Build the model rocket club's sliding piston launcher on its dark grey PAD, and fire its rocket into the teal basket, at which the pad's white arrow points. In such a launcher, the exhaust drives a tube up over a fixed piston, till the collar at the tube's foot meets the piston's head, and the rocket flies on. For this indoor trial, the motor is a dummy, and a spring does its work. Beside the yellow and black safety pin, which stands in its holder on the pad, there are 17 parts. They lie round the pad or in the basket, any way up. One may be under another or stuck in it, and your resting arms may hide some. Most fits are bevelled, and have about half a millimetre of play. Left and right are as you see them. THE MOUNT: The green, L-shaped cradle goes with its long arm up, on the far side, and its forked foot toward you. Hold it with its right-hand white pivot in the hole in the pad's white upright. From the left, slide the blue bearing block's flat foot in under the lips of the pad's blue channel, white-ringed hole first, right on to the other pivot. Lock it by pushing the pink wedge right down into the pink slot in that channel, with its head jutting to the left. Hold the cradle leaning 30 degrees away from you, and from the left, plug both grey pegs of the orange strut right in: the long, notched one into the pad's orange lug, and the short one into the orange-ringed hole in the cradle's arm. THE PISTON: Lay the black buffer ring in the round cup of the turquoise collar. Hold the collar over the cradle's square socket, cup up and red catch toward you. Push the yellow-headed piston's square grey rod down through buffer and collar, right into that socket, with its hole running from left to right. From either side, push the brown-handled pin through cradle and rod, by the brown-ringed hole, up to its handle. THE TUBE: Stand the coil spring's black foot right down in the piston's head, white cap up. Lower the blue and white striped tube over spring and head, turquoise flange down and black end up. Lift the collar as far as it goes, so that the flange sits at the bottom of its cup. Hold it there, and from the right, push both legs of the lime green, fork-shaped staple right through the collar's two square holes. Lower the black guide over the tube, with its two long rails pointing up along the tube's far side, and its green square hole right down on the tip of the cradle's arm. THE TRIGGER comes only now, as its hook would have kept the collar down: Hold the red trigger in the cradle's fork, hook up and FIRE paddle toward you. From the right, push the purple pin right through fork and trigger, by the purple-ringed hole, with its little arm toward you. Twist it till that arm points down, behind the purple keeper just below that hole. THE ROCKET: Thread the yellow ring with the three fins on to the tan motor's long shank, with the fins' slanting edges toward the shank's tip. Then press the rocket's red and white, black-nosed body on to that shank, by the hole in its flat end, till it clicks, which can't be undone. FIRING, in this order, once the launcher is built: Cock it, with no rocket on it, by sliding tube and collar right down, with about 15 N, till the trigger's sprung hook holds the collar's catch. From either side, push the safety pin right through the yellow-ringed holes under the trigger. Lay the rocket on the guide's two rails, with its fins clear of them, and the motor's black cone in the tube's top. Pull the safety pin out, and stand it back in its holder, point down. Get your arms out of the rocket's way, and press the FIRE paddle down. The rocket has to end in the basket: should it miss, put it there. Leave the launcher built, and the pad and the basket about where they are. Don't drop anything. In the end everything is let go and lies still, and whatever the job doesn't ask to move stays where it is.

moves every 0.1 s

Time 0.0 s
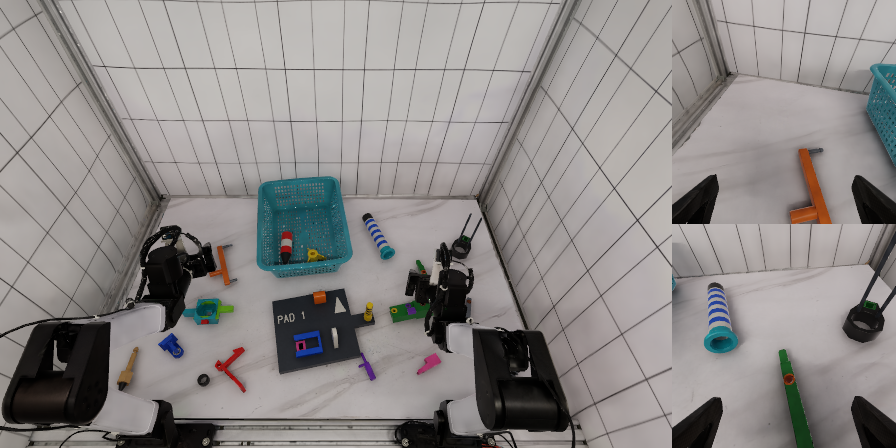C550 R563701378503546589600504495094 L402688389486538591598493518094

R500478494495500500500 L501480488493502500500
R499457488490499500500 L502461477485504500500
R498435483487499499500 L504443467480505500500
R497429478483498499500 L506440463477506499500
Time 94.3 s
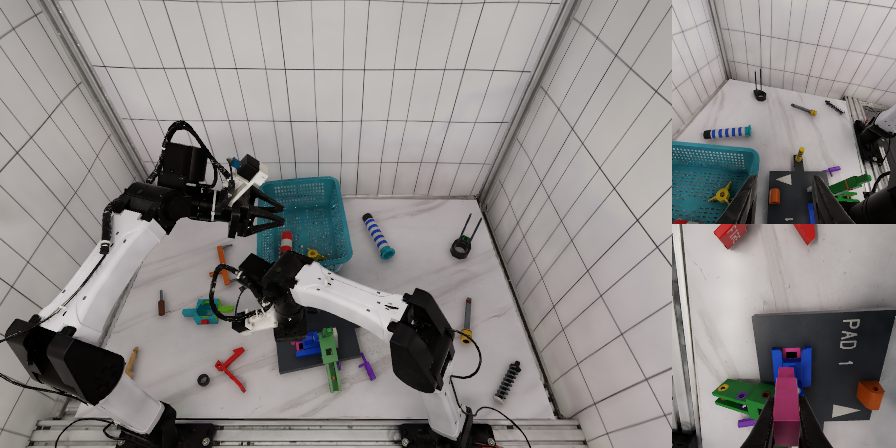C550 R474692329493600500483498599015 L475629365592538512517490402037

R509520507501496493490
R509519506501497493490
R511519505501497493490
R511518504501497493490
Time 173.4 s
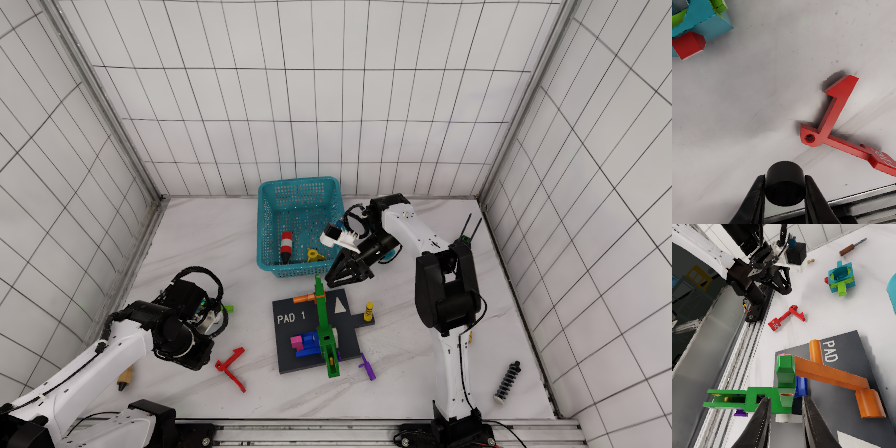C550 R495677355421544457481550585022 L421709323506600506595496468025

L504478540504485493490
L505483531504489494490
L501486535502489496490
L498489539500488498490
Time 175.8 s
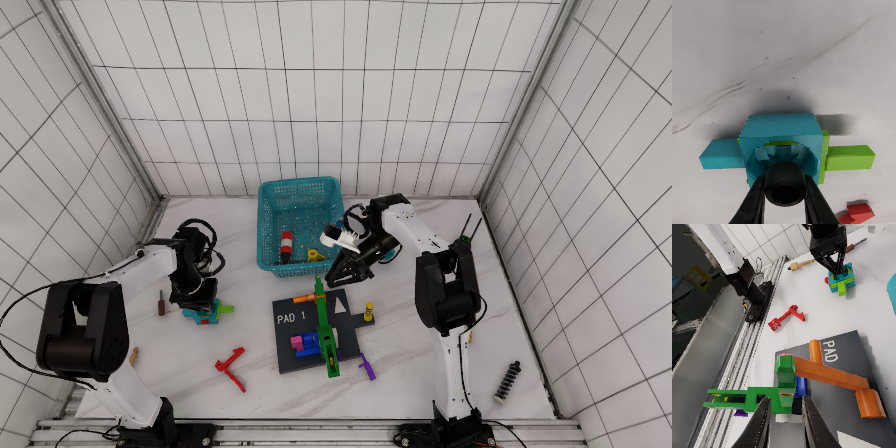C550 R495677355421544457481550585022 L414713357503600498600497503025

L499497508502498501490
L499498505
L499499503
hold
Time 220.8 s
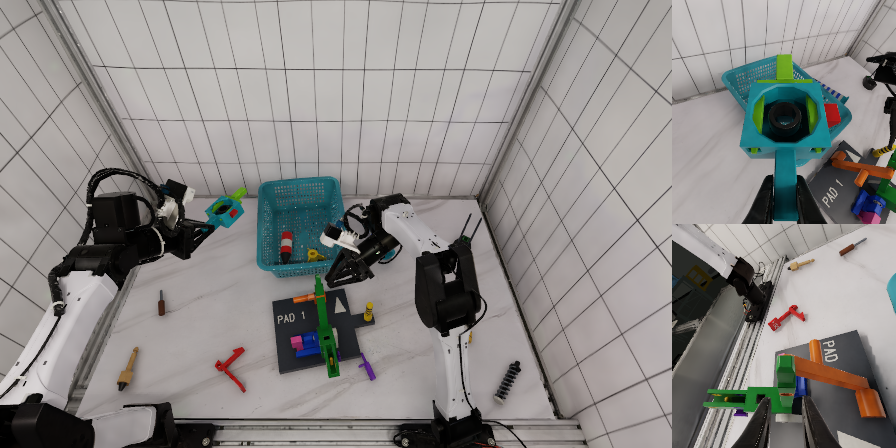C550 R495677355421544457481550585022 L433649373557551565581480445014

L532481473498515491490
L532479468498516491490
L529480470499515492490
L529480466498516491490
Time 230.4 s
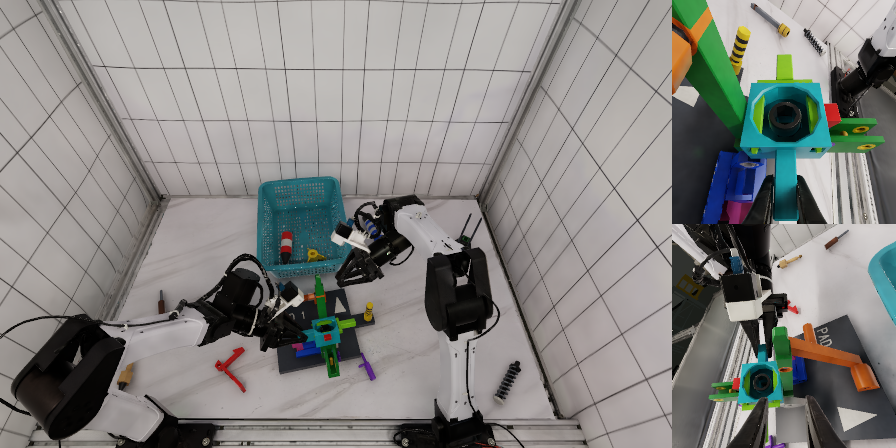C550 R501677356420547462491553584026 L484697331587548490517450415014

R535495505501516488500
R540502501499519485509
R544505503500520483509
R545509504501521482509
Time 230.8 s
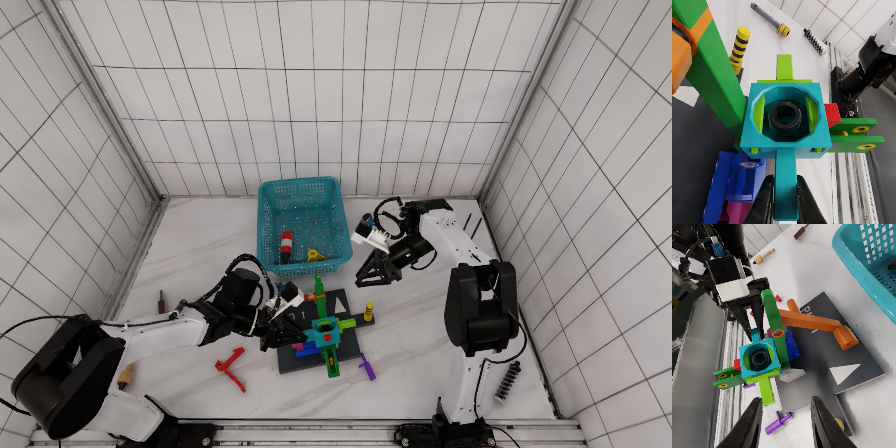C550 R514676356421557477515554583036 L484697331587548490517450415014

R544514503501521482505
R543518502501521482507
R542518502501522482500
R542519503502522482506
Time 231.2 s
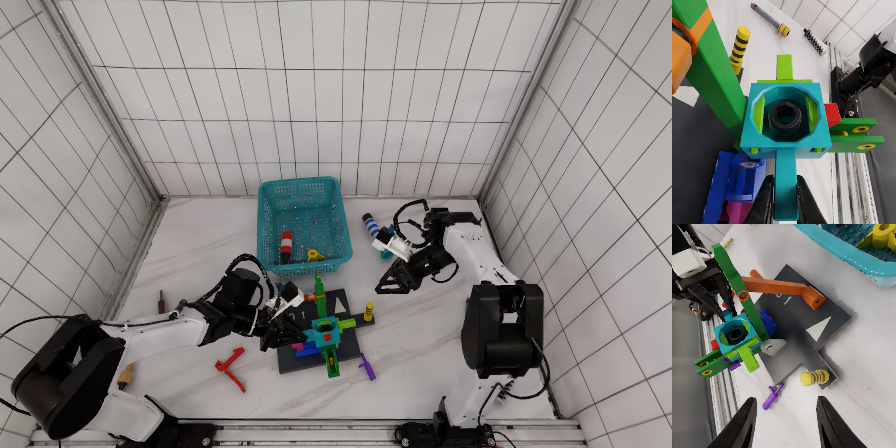C550 R527681354428569491540551576044 L484697331587548490517450415014

R542519503502522482500
R542520503503523483506
R543520503503523483500
R543520501504524483500
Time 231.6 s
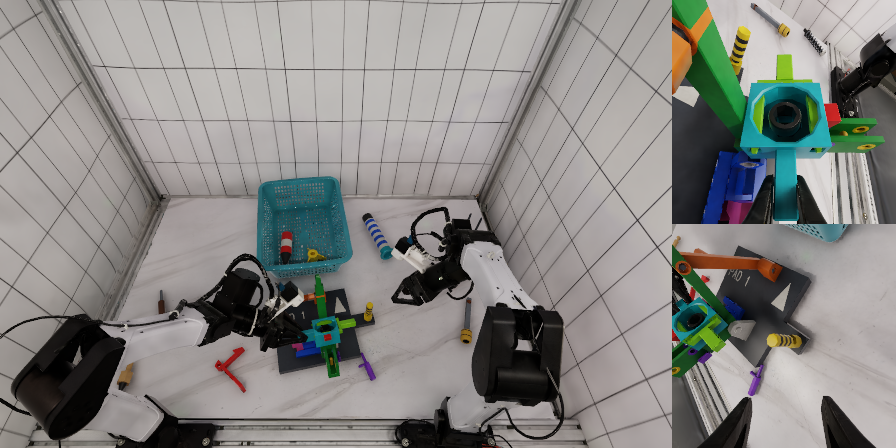C550 R539688352439579505563545564050 L484697331587548490517450415014

R542519502504524484500
R542519501504524484500
R542518502504525484500
R542518501505525484500
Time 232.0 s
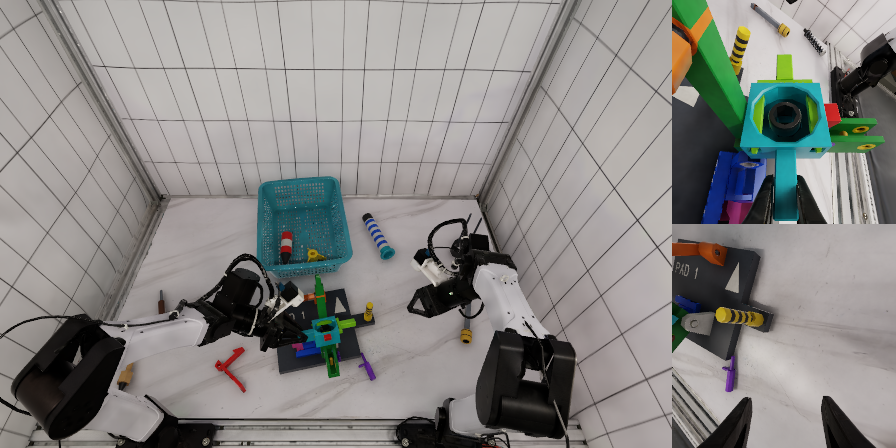C550 R550694349453587517581535547050 L484697331587548490517450415014

R542517501505525485500
R542516500506526485500
R542515500506526485500
R542514499506526486500
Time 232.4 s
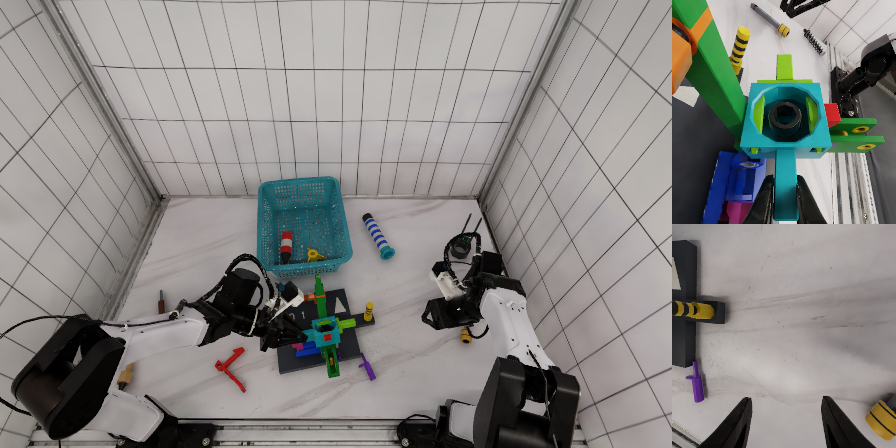C550 R560700345469591527593524527050 L484697331587548490517450415014

R542513499507527486500
R542512498507527486500
R541512497507527486500
R532505502507520489500
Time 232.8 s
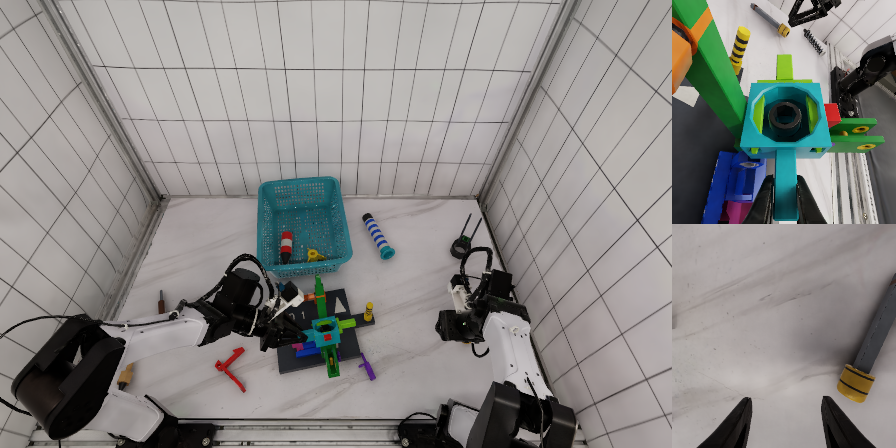C550 R569706340486593533599514504050 L484697331587548490517450415014

R530504502507518489500
R529503502507517490500
R528504500507518490500
R523501502507514492500
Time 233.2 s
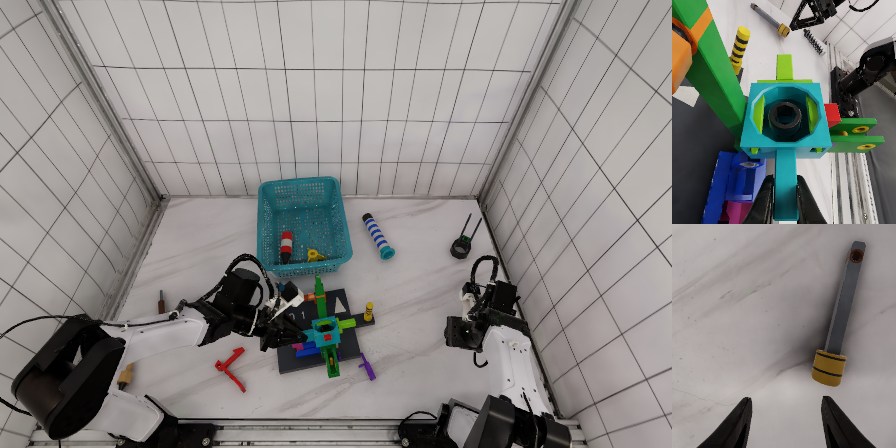C550 R575709338496593536599508489050 L484697331587548490517450415014

R521500504507512492500
R520499504507511493500
R520499504506511493500
R519499503506510493500
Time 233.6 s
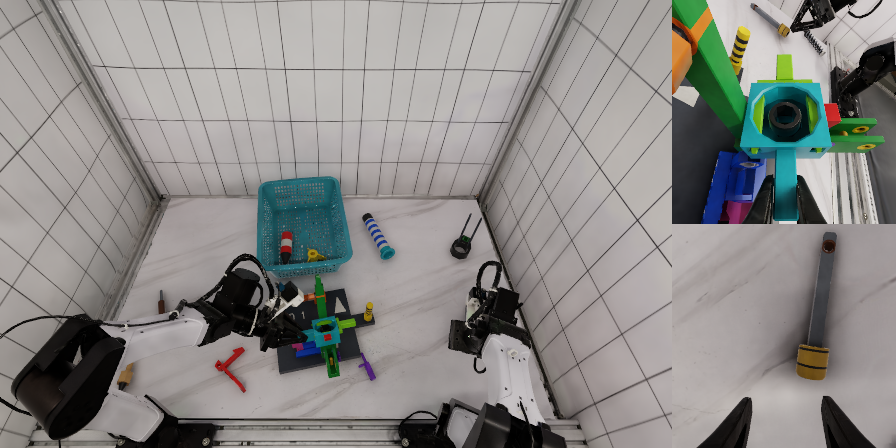C550 R578710336502592538598505481050 L484697331587548490517450415014

R518498504506510493500
R518499503506510493500
R517498503506509493500
R516497505505508494500
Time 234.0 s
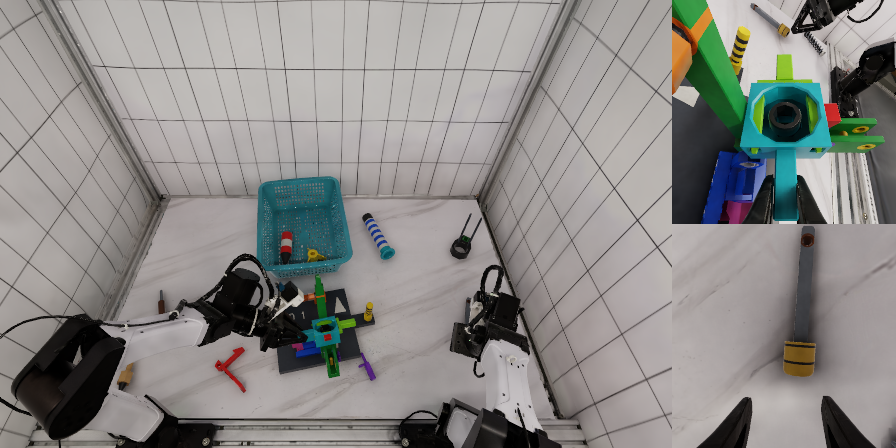C550 R580711335507592539597503475050 L484697331587548490517450415014

R513495507505506494500
R512495508505504495500
R511495508505503495500
R510495507505503495500
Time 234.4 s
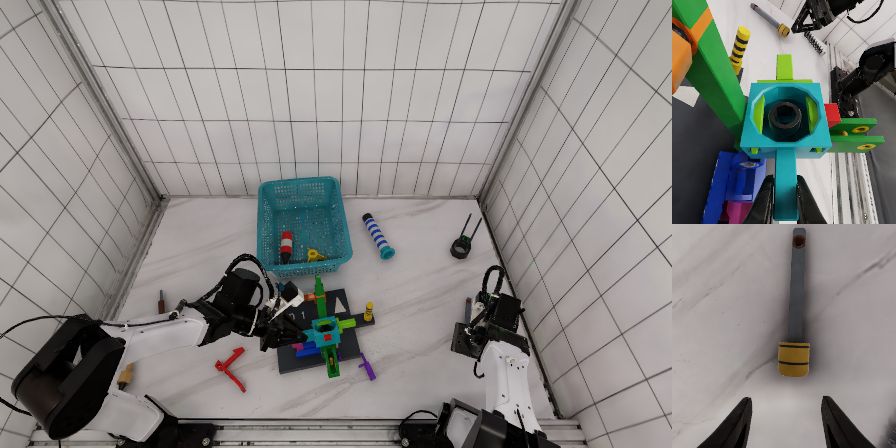C550 R581711335509592539596502473050 L484697331587547490517450415014

R509495507504503495500
R508496506504503496500
R506497505503502497500
R503498503
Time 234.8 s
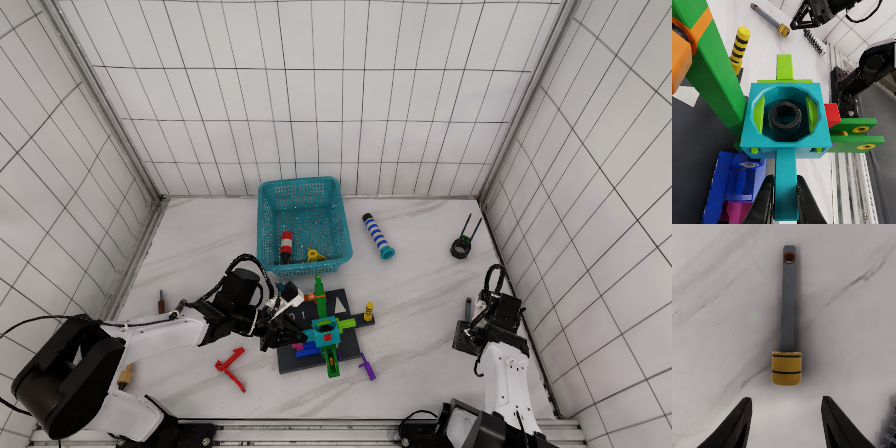C550 R583711336512590542596500471050 L484697331587547490517450415014

R501499501
hold
hold
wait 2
R500509503501501500500
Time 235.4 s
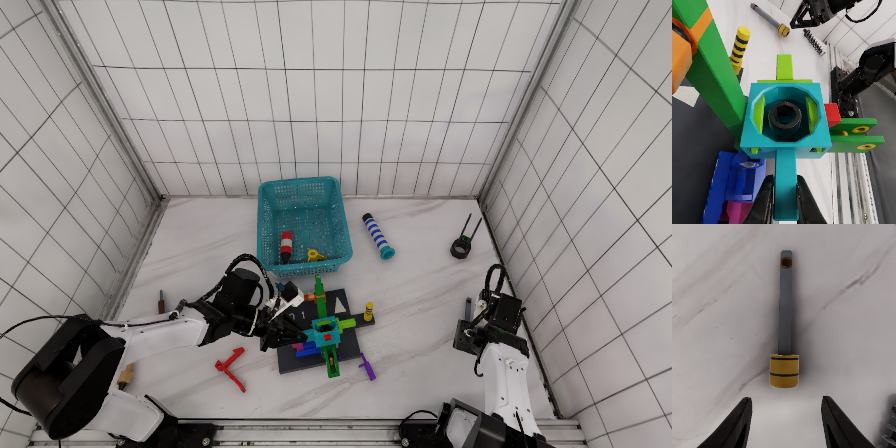C550 R583710337514589543596500470050 L484697331587547490517450415014

R500516506502501500500
R501520508503502499500
R502515510503502499500
R503509513504501498500
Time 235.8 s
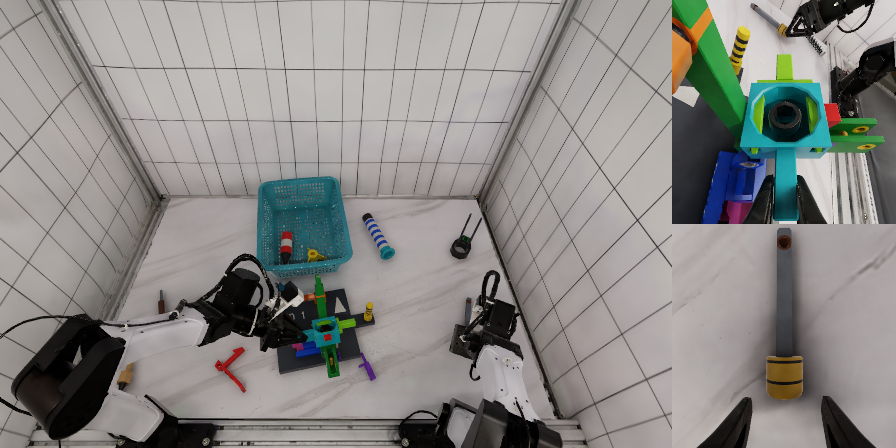C550 R583716336514590542595500469050 L484697331587547490517450415014

R504506513503500498500
R503507511
R502507509
R501506508
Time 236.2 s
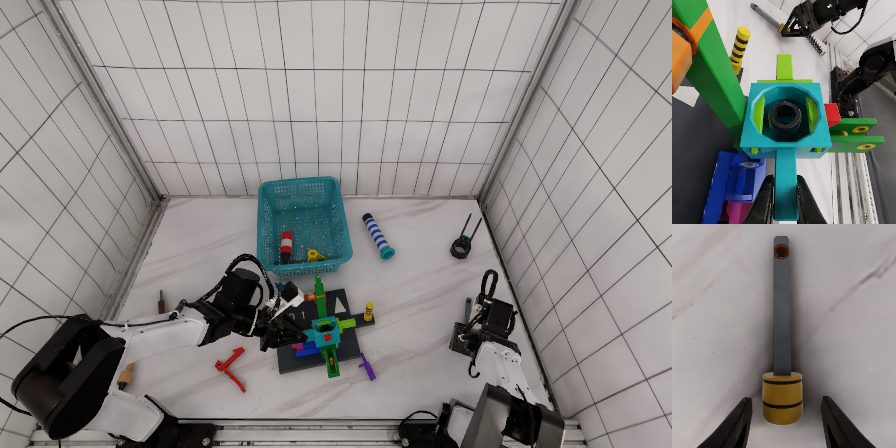C550 R584719339515589544595499468050 L484697331587547490517450415014

R501506507
R501507507
R500507506
R500505504
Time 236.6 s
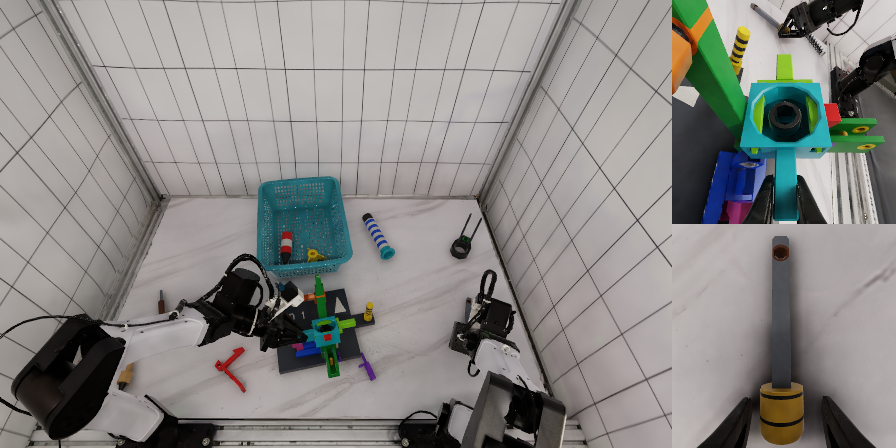C550 R585721341516588544595499468050 L484697331587547490517450415014

R499502503
R499501503
R499501502
R499502501
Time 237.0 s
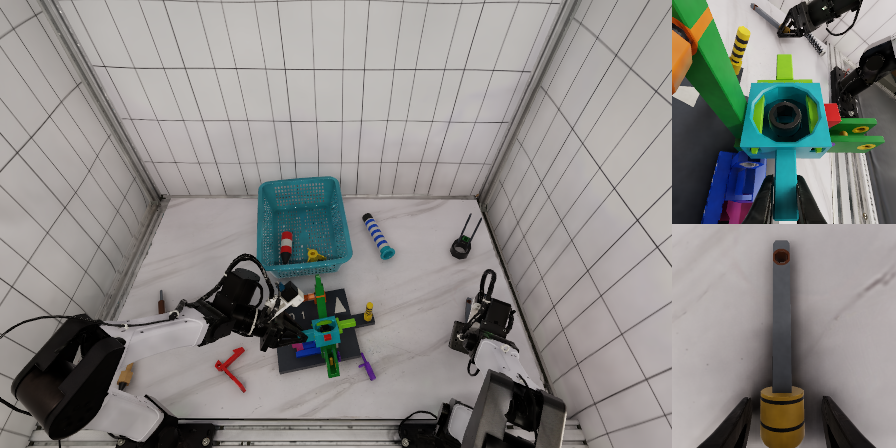C550 R585721341516588545595499468050 L484697331587547490517450415014

hold
hold
hold
R500500500500500500464
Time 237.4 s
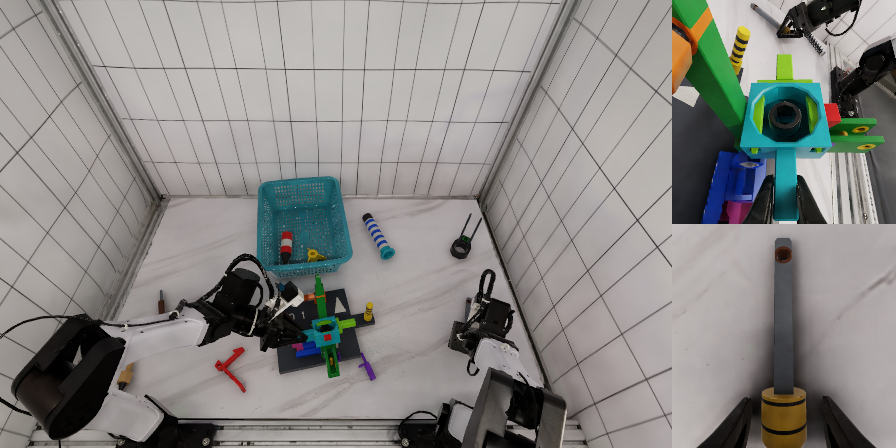C550 R585721341516588544595499468050 L484697331587547490517450415014

R500500500500500500464
R500500500500500500480
R500500500500500500488
R500500500500500500488
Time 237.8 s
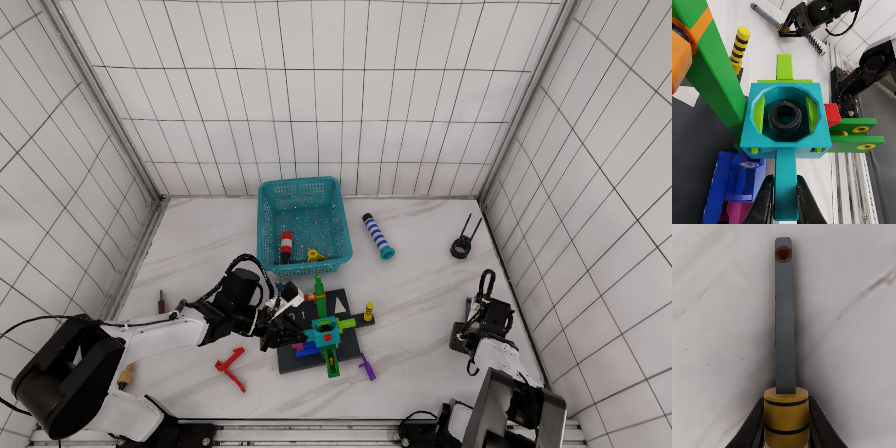C550 R585721341516588544595499468027 L484697331587547490517450415014

R500500500500500500488
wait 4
R500483500
R500466500
R500447508502501502490
R500435517505502504490
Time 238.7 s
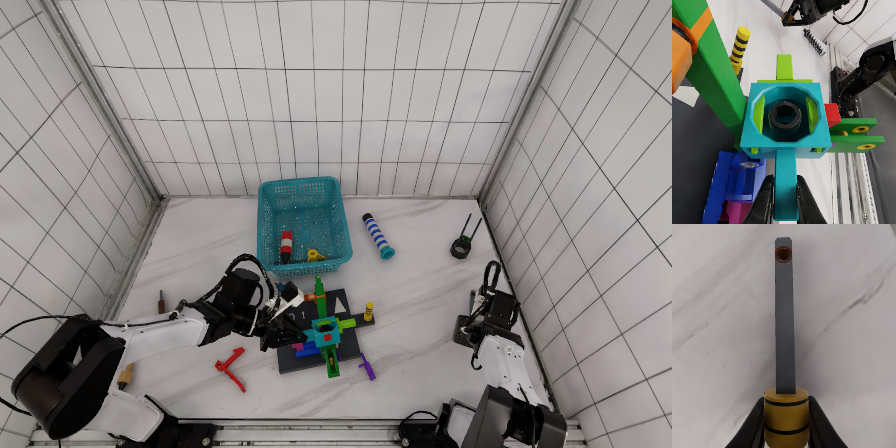C550 R586711344517587547595499468027 L484697331587547490517450415014

R496440528506504509490
R492448534506505514490
R487454542507505518490
R486456547508506520490
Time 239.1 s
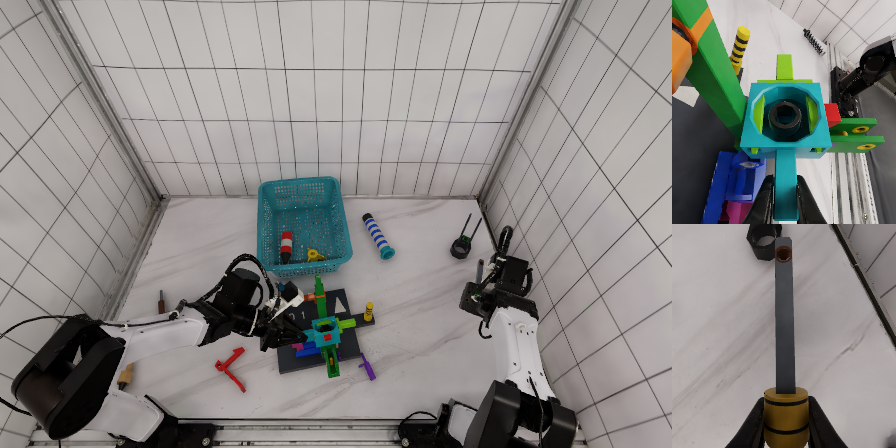C550 R586693357512584553593510464027 L484697331587547490517450415014

R478458546507507523490
R471461543506508526490
R464468533502508528490
R460474525499508529490
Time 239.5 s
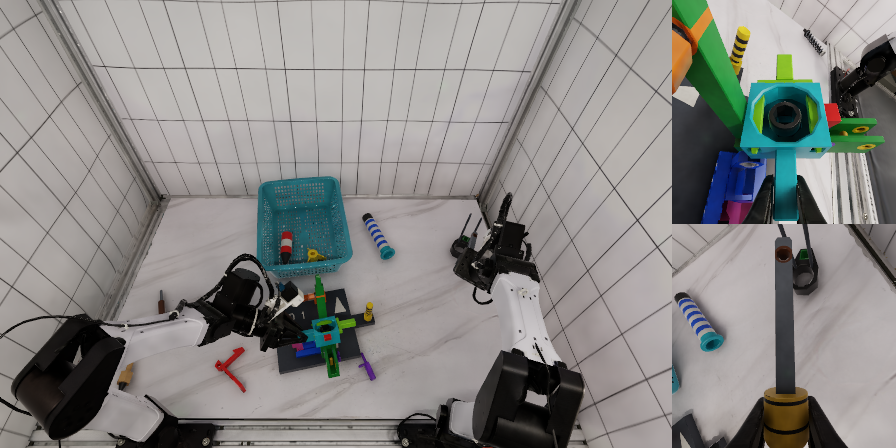C550 R580683370500581558587529460027 L484697331587547490517450415014

R469483513497507523490
R467485509495507522490
R464485507492507523490
R457483507490508525490
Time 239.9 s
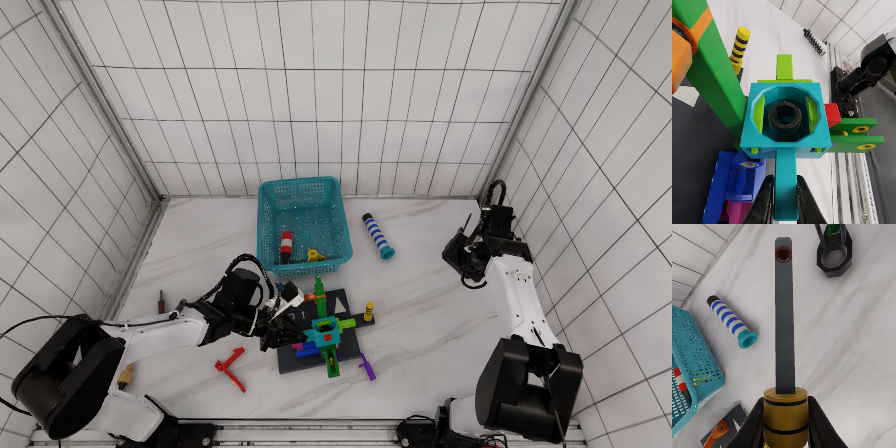C550 R569678376485583554575546451027 L484697331587547490517450415014

R454483505489508526490
R453486498486509526490
R453488495484510525490
R453488491481510524490
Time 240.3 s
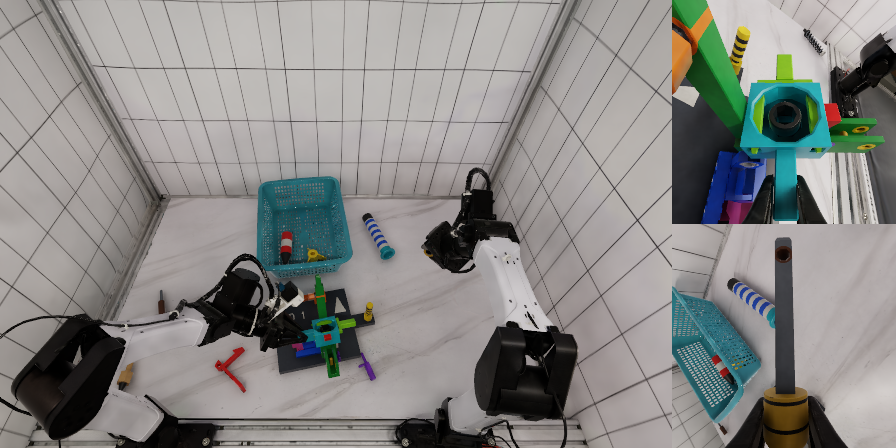C550 R555675377470584546559554440027 L484697331587547490517450415014

R453488488480510522490
R455488485479511521490
R456489481477511520490
R457489479476511518490
